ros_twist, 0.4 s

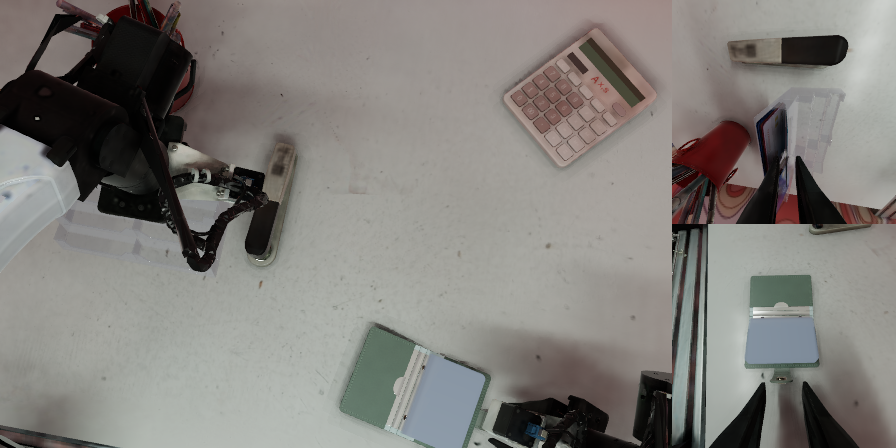R 151 -185 42, 15 67 -73, 97 -23 -1, 37. L 339 221 126, 15 1 -99, -99 0 -15, 14. Camera 158 -5 817, 23 6 -97, 18 -98 -1

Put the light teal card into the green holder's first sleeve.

right_twist: {linear: {x: 0.000, y: 0.000, z: 0.000}, angular: {x: 0.00, y: 0.00, z: 0.00}}
right_gripper: {position: 0.038}
left_twist: {linear: {x: 0.000, y: 0.000, z: -0.002}, angular: {x: 0.00, y: -0.01, z: 0.00}}
left_gripper: {position: 0.000}
